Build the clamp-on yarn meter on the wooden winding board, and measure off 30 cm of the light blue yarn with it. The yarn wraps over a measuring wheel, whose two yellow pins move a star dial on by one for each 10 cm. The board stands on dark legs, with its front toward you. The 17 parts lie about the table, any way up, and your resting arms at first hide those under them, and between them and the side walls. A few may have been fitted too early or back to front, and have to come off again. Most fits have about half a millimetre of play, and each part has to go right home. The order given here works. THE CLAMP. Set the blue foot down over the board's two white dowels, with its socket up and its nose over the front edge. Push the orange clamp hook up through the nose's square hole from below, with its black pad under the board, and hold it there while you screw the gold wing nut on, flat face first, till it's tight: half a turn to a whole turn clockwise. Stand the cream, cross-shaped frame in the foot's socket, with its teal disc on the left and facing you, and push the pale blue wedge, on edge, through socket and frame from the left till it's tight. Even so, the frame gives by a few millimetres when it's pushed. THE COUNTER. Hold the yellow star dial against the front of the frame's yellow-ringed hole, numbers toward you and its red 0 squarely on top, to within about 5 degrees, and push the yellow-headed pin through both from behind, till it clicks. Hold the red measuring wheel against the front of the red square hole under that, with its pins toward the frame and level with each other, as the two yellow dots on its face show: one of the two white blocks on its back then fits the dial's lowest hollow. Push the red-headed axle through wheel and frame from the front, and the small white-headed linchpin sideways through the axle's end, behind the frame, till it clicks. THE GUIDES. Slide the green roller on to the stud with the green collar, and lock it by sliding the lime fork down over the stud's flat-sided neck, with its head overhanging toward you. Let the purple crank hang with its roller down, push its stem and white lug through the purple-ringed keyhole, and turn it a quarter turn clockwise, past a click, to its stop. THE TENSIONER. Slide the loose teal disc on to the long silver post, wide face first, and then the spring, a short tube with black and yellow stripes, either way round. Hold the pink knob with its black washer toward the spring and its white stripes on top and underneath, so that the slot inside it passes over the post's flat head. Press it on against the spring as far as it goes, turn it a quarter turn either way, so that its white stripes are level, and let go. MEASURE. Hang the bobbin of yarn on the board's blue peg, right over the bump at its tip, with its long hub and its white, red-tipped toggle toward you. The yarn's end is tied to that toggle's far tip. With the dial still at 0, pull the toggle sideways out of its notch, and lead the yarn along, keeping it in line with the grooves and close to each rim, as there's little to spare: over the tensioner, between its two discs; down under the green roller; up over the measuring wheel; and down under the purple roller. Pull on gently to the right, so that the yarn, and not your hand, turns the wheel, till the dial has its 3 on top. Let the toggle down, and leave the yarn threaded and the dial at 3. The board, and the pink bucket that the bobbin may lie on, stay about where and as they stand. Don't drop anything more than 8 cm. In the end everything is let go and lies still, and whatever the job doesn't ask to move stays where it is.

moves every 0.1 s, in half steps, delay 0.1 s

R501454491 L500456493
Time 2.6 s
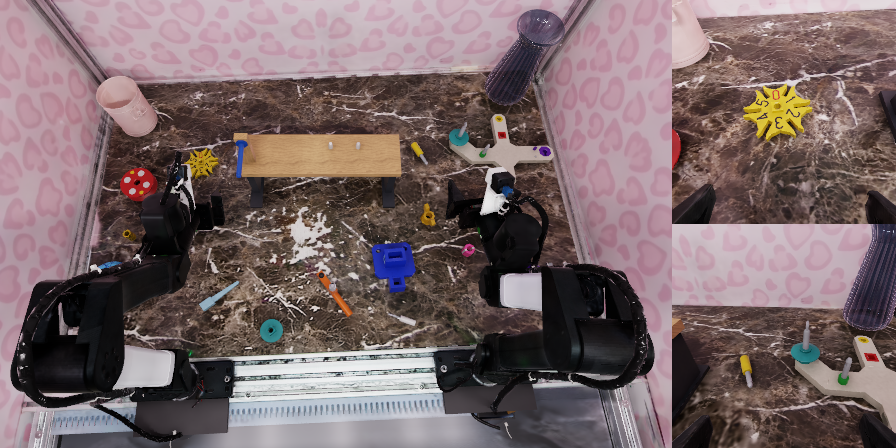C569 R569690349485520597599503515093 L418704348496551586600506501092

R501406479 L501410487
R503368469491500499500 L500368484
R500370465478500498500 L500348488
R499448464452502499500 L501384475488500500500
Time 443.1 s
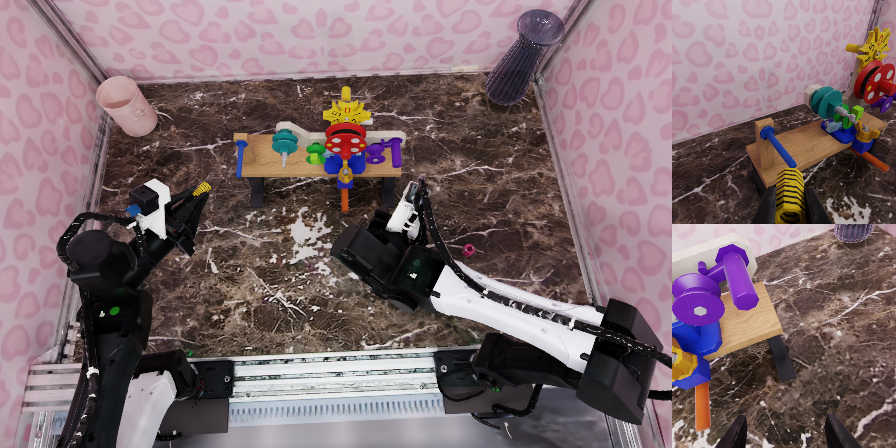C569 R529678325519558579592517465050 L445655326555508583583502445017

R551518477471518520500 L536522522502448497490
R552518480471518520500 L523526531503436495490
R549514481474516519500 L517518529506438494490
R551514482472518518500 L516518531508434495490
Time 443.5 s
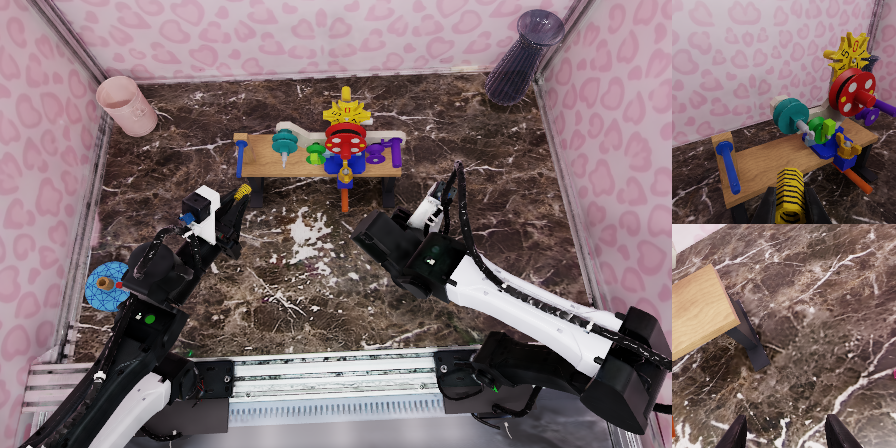C569 R537681324522571567585520451050 L461658326546507589589503454017

R550518479472518518500 L511508532511430493490
R545516480473516517500 L511494523514438492490
R547516480474516519500 L517478522519438488490
R546516479471516520500 L522462525524436484490
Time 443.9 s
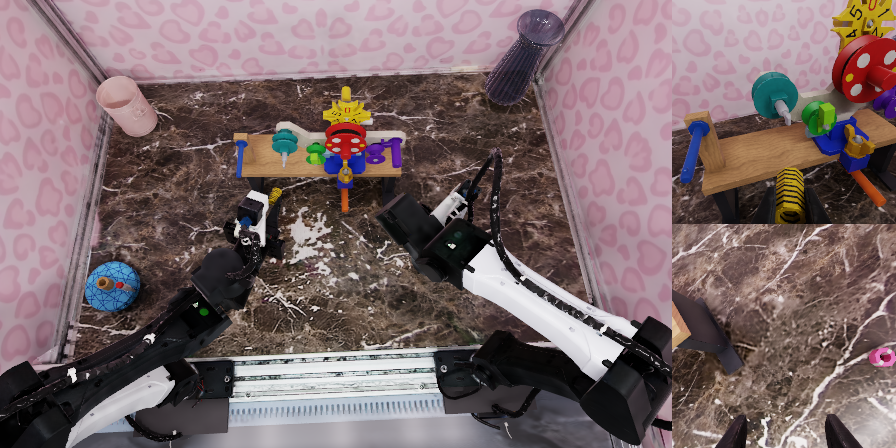C569 R545685323522581555577520440050 L469665329524509597597507475017

R540514480475514518500 L520466521521442485490
R544520478471516520500 L499474525514456488490
R550522476468518522500 L473472533512466488490
R552528476466522526500 L469476528508478491490
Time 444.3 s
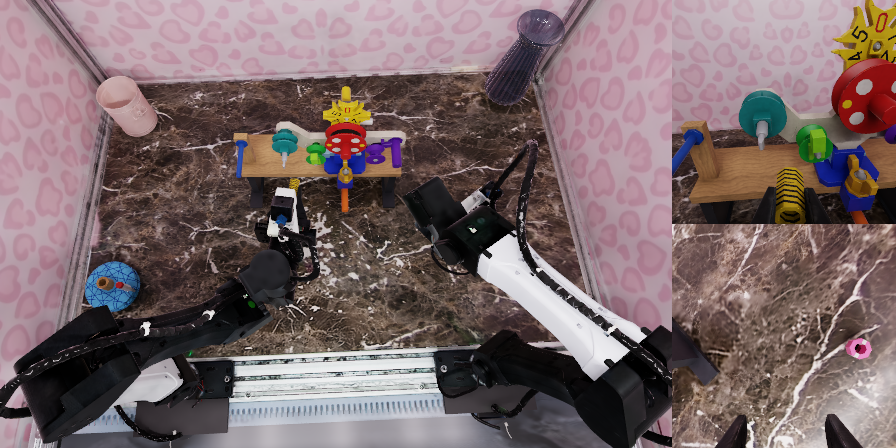C569 R554689322519589541566519427050 L476662333506501600600503494017

R552532476466522526500 L475492518504486498490
R541538476466522526500 L482502506502490501490
R535546477466524526500 L486504503501492503490
R517532480475514518500 L486506503500492504490
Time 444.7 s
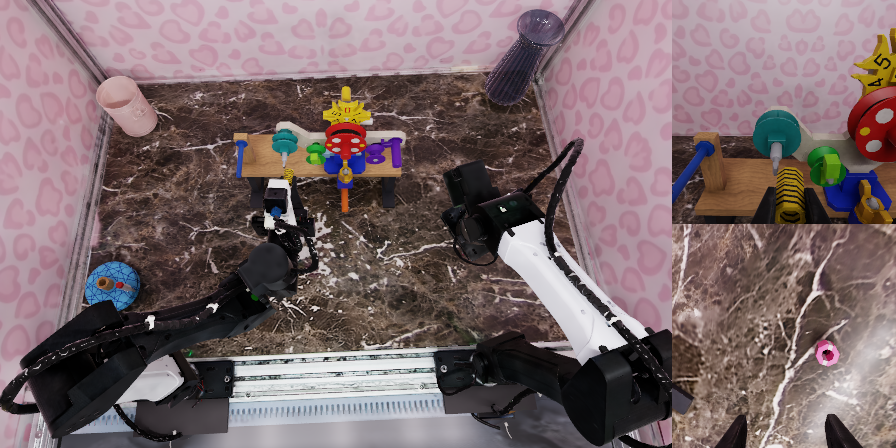C569 R564695321513597522548513414050 L475660335502498600600501498017

R511528481478514517500 L487506502498494503490
R511526481481514516500 L489506503498494503490
R516530482479518515500 L492506502
R512520484484512511500 L495506501
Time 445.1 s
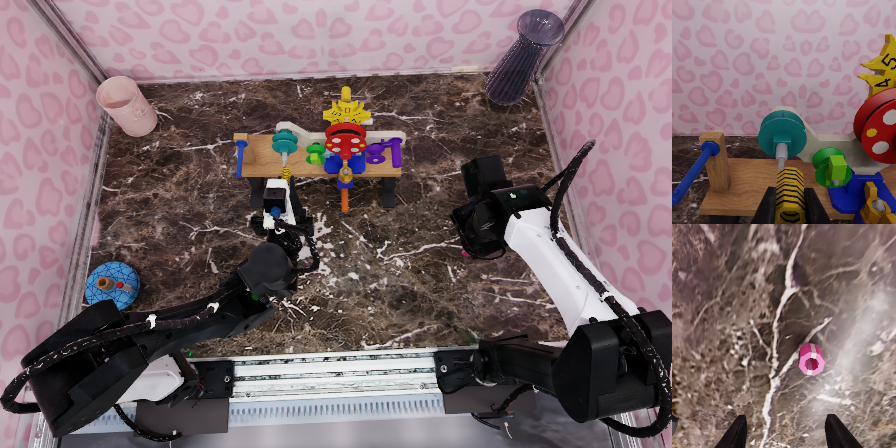C569 R568700320507599512538508408050 L473660335500498600600501500017

R505516484488508509500 L497504501
R504512486488508509500 L500504500
R507514485488510509500 L500504500
R509514485487510506500 L500504500
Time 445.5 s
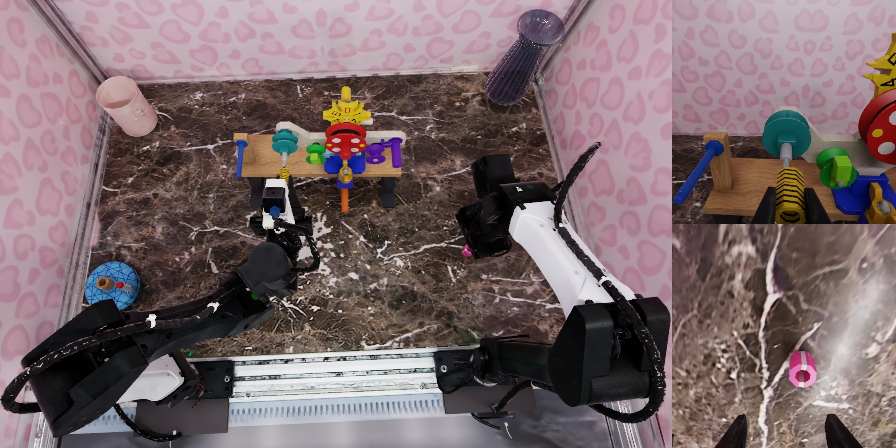C569 R569703320504600507532505406050 L473660335499498600600502501017

R508512486489510507500
R507512488489510507500
R507510488490510505500
R502504489492506505500
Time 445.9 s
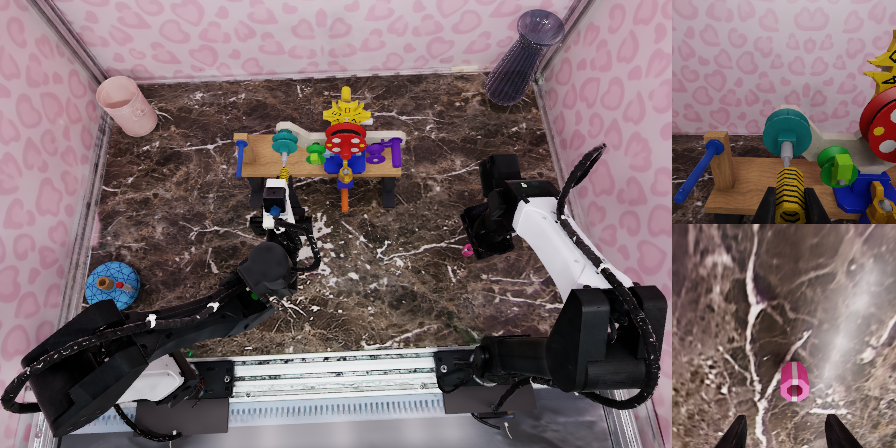C569 R571705319501600502527502404050 L473661335499499600600502501017

R499498490495502504500
R498496492
R498496492
R498496492
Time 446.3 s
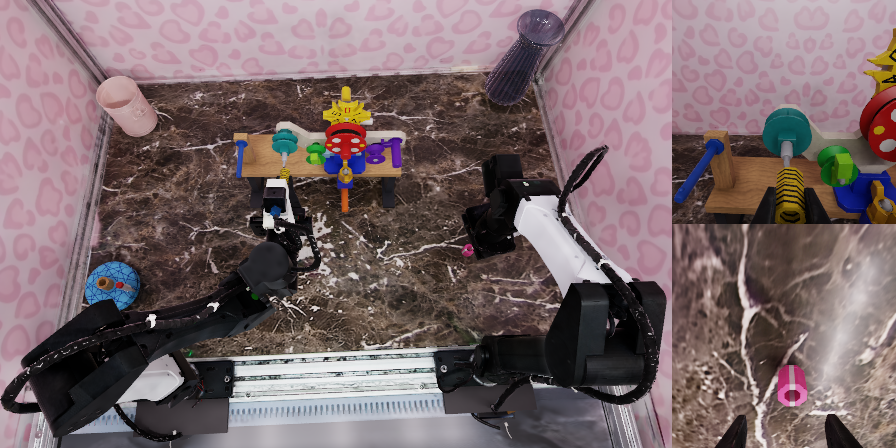C569 R572705319500600501525501403050 L473661335499499600600503501017

R498496492
R499496490
R498498492
R500498493
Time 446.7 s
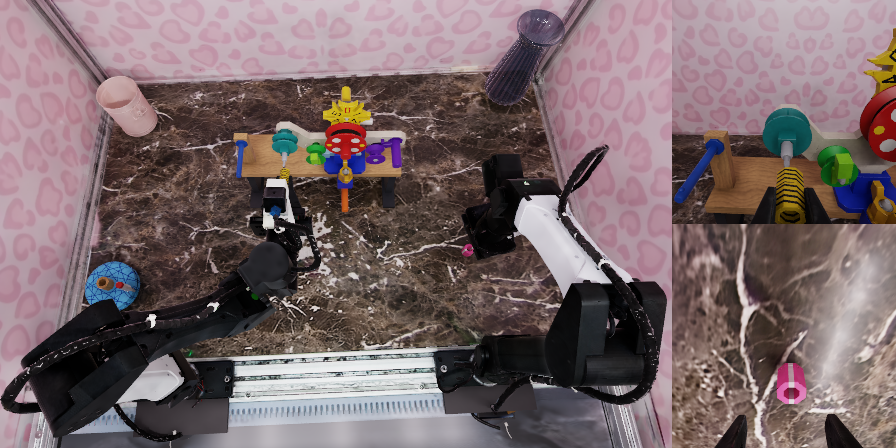C569 R571705318499600500525500403050 L473661335499499600600503501017

R500498496
hold
hold
hold
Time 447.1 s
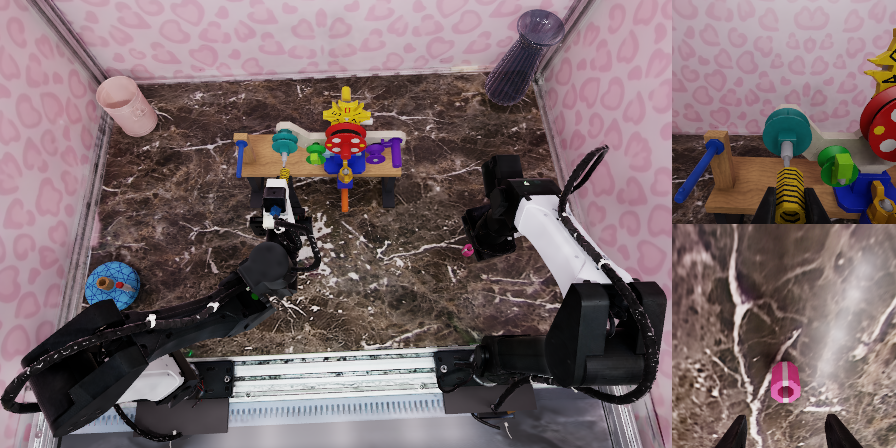C569 R571705318499600499525499403050 L473661335499499600600503501017

hold
R501516503 L498500503503500499490
R501530503501498498500 L497502510
R502540501 L495502511504498498490
R500540496 L500502507
R502540497 L505500503
R501536498 L504496500
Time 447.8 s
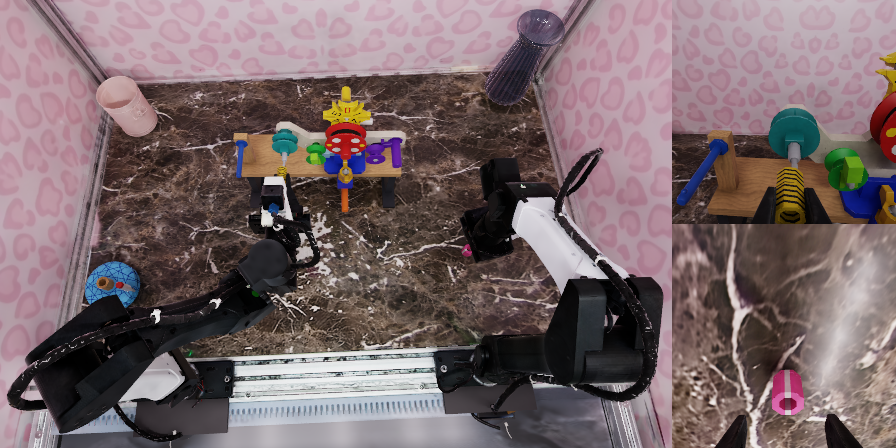C569 R571709318499600500525501403050 L472661336497498600600502503017

R502536497 L504496500
R503532495 L504498500
R503532495 L504500500
R503532495 L504500500
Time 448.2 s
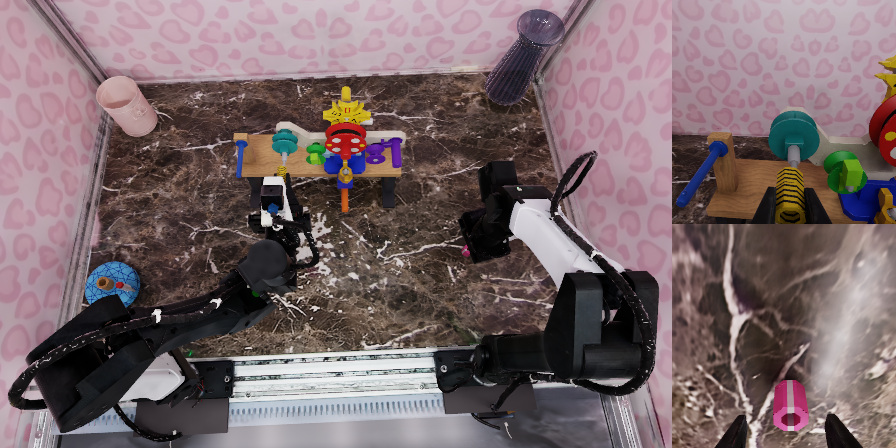C569 R571711319499600501525501403050 L472661336497498600600501503017

R501536494
R501530494
R501524494
R501520494
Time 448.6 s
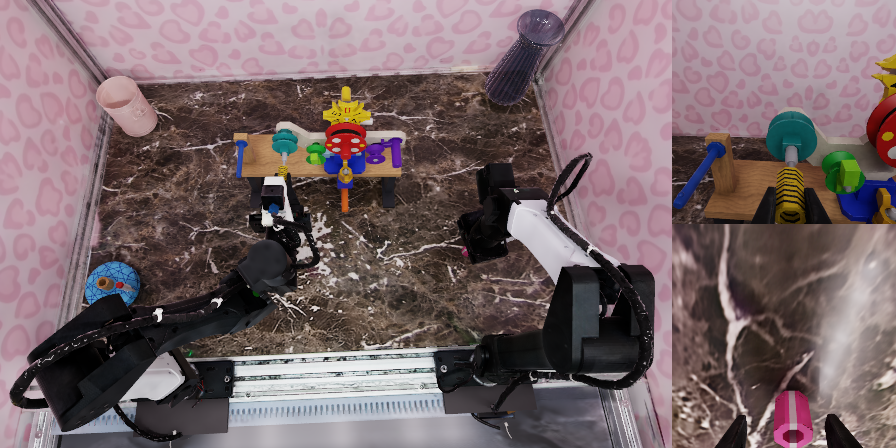C569 R571713319499600501525501403050 L472661336498497600600501502017

R502518492
R503514490
R503508495
hold
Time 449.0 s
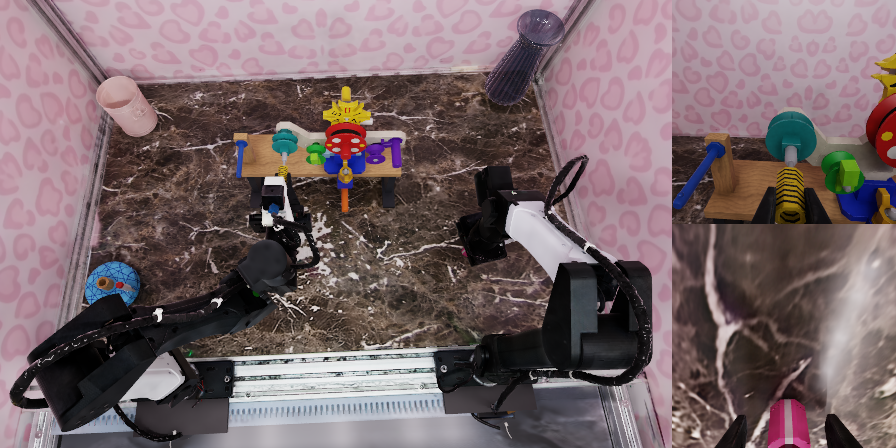C569 R571715318499600500526500403050 L472661336498497600600501502017

hold
R503502499500498500460
R502502497500498500460
R501500498500500500479
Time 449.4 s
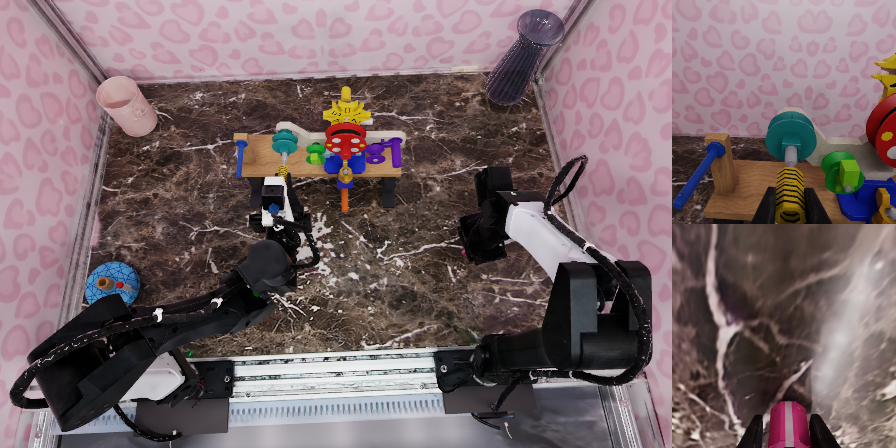C569 R571716318499600500527500404021 L472661336498497600600501502017

R501500498500500500489
R501500498500500500489
R501500498500500500489
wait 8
L501500503
L500502507
L500500512
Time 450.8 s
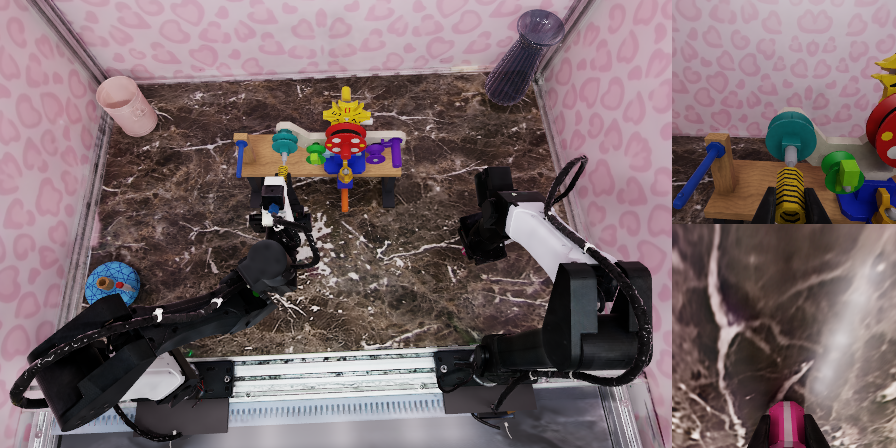C569 R571716318499600501527501404021 L472661337498498600600502502017

L501498517
L500494516
L500492519
L501494522
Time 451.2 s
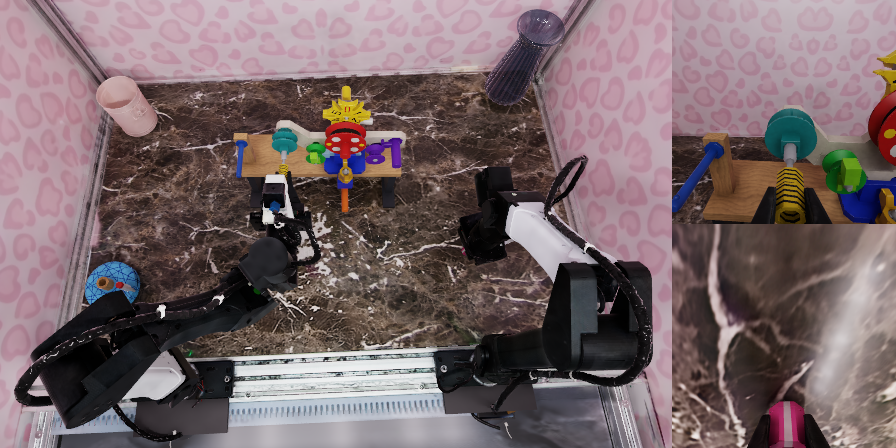C569 R571716318499600501527501404021 L472662338498498600600502502017

L499494525
L500496519
L500494519
L499494521
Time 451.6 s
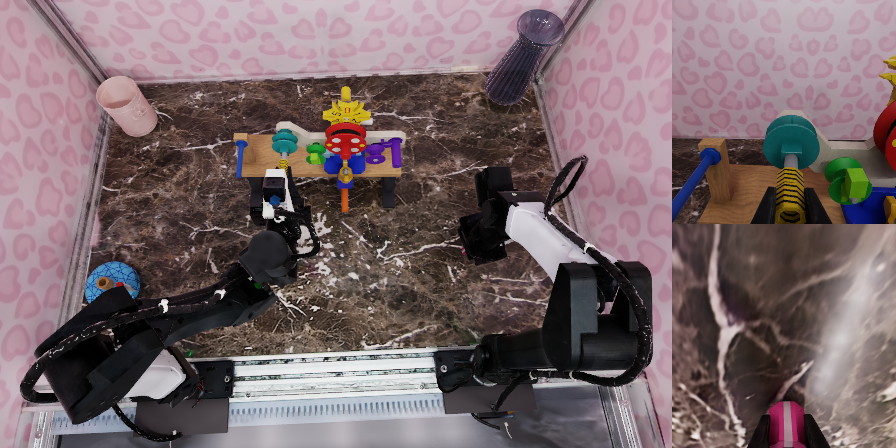C569 R571716318499600501527501404021 L472662340498498600600502502017

L500494523
L499494521
L501496514
L501496510
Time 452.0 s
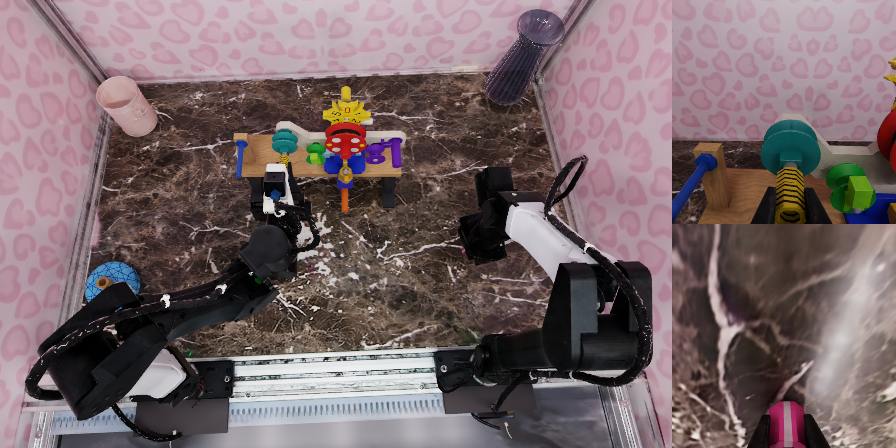C569 R571716318499600501527501404021 L472662343498498600600503502017

L500494507
L499496506
L498494508
L499496506
L500496504
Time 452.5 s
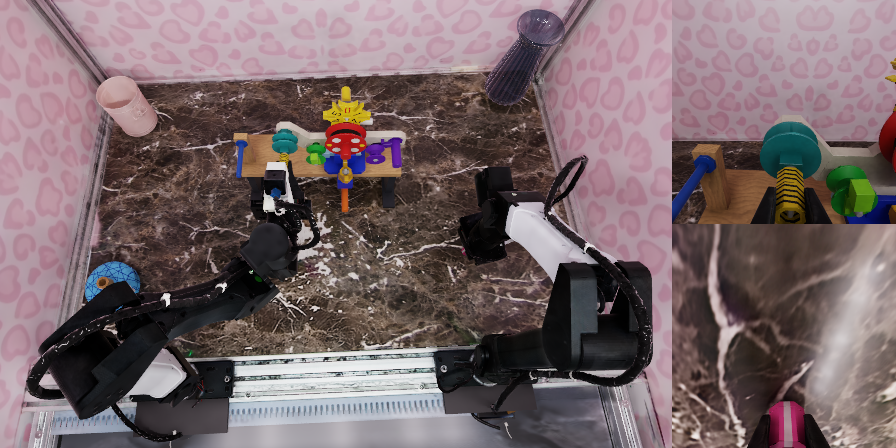C569 R571716318499600501527501404021 L472661343498498600600503502017

L499496502
hold
hold
hold
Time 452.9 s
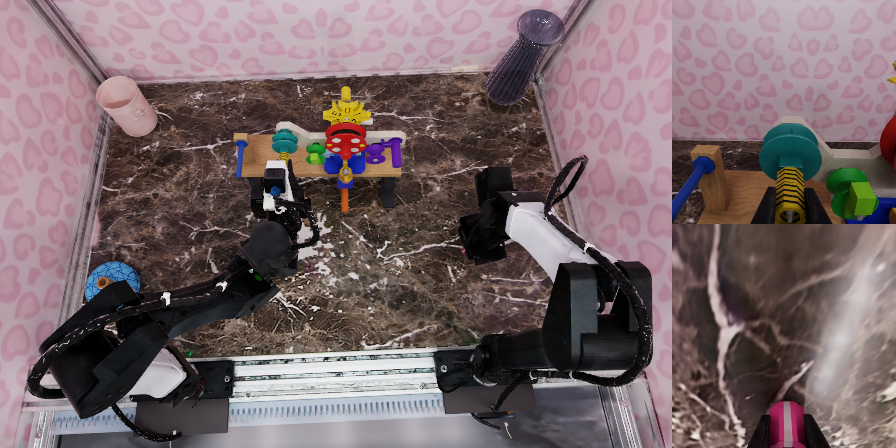C569 R571716318499600501527501404021 L472661344498498600600502502017

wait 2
L500498500502500501525
L500496500502500501525
L500498500502500501518
hold
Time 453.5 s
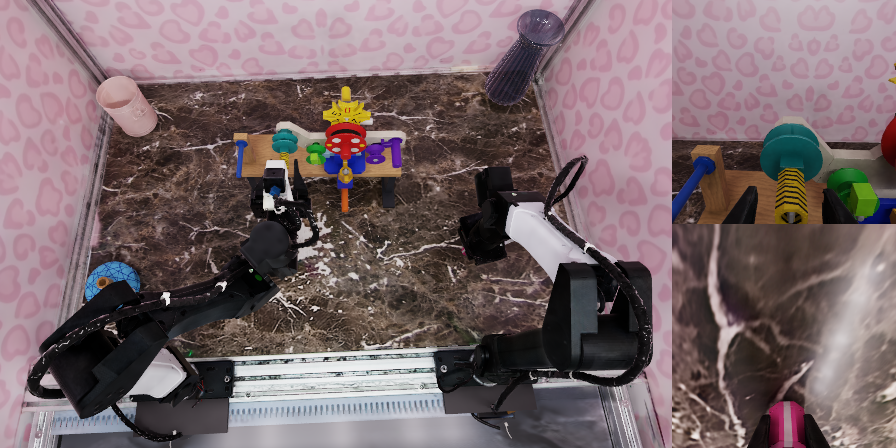C569 R571716318499600501527501404021 L472661344498498600600502502040

hold
hold
hold
hold
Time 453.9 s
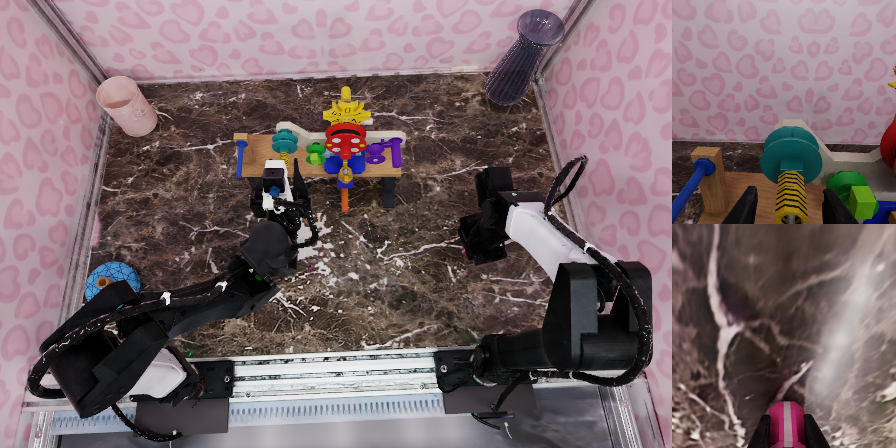C569 R571716318499600500527501404021 L472661344498497600600501502040

L504502498
R501500503 L506504494497502501500
R495470504504498498490 L508504467
R492440505507496497490 L508506441
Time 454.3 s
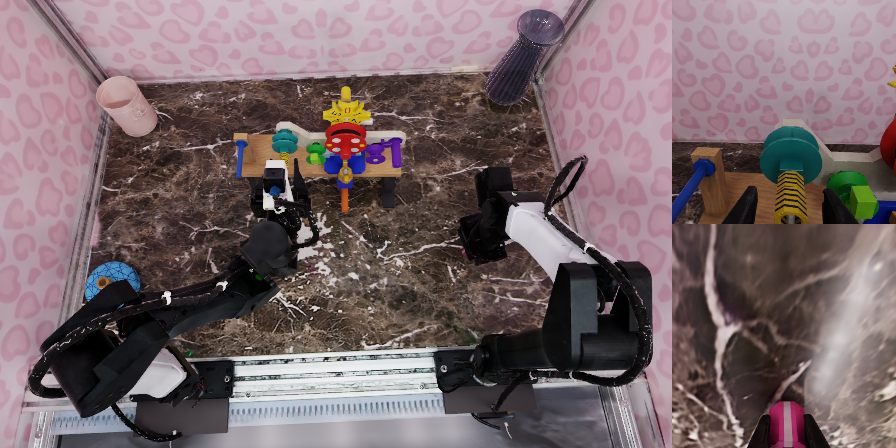C569 R572715316500600498527498404021 L473661343499497600600502501040

R494440510508496498490 L503506445
R479438527521490492490 L485504432493496503500
R465448530526482488490 L470502426491492506500
R461456530527480486490 L465506423488492509500
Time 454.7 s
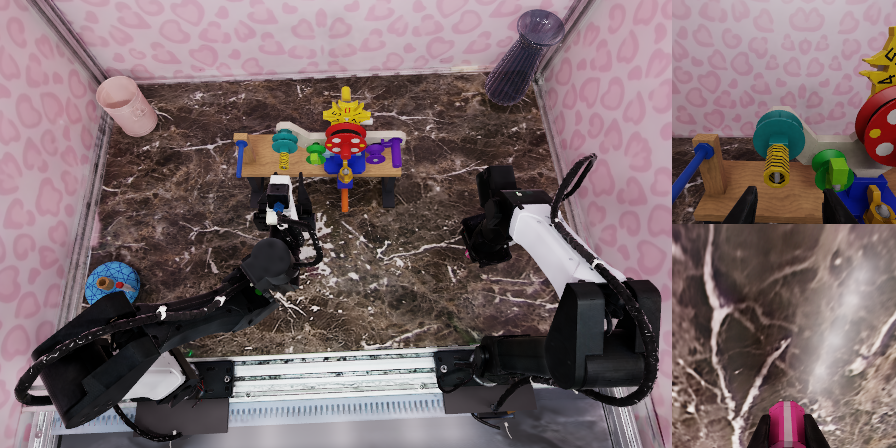C569 R569709315503600501533500406021 L473661334500498600600502500040

R458454531534480483490 L450514439479490520500
R456454530538480481490 L431528460468486530500
R448452532541476478490 L417540468457486539500
R448450536546476479490 L413548470452486544500
